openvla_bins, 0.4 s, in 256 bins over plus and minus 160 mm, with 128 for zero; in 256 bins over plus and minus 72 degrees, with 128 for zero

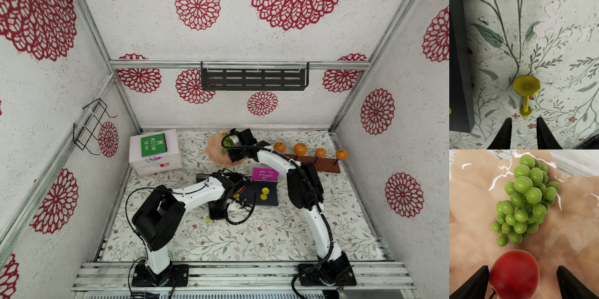R 59 12 1062, -33 5 94, 86 -40 32, 74. L -40 272 859, -15 63 76, 19 77 -61, 26. Camera 894, 0 -63 -78

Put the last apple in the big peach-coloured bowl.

132 125 111 127 128 128 205 126 137 139 128 129 129 71
